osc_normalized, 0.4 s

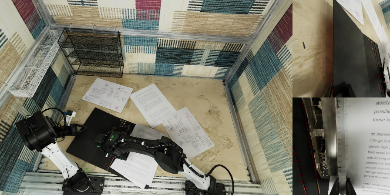R 154 135 21, 8 -2 -100, -34 -94 -1, 8. L 298 378 24, 46 -74 -49, -25 -64 73, 18. Camera -110 11 967, 57 0 -82, 4 -100 3

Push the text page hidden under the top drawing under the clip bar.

[0.090, -0.083, -0.050, 0.025, 0.006, -0.001, 1.00, 0.000, 0.009, 0.003, 0.001, 0.001, 0.000, 0.71]
